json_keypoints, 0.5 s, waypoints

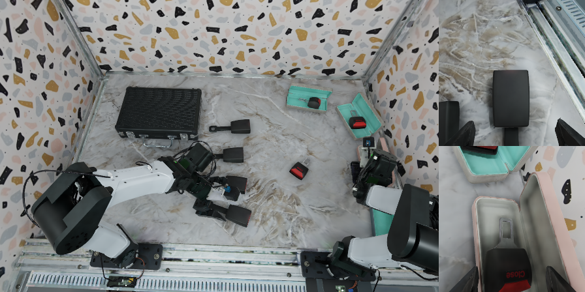R 309 -463 48, 64 -51 -57, -22 -83 51, 61. L 140 19 66, -25 -70 -67, -95 31 3, 74. Camera -94 32 823, 51 2 -86, 5 -100 0
{"right": {"points": [232.3, -401.6, 116.5, 317.9, -429.5, 27.5, 300.5, -496.8, 68.4]}, "left": {"points": [170.3, 103.5, 146.0, 95.6, 34.1, 67.1, 185.0, 4.7, 64.6]}}

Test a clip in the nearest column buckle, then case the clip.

{"right": {"points": [214.4, -376.2, 145.3, 299.4, -404.3, 56.0, 282.5, -470.9, 96.4]}, "left": {"points": [170.3, 103.3, 146.1, 95.1, 34.1, 67.1, 185.8, 4.2, 64.7]}}
